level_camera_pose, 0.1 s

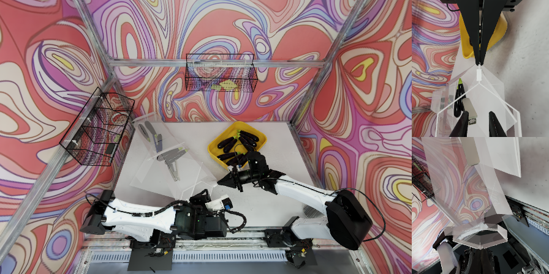R 66 706 326, -95 30 -10, 31 80 -51, 2. L 3 691 267, 22 49 84, 32 78 -54, 21. Camera 892, 0 77 64, 100 0 0
R517677332405530490531580449002 L501673317522549584532578446021

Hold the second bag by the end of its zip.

R517677332405530490531580449000 L508673319526544586529581449022
